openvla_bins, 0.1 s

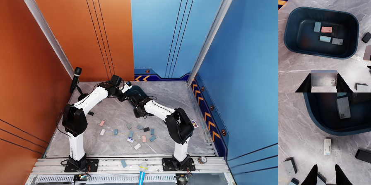R 5 169 908, -12 40 91, 94 -25 24, 32. L -107 34 910, 41 27 87, 65 59 -48, 41. Camera 874, -1 -64 -76

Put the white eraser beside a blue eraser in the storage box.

128 128 128 128 128 128 85 140 119 143 133 136 126 84
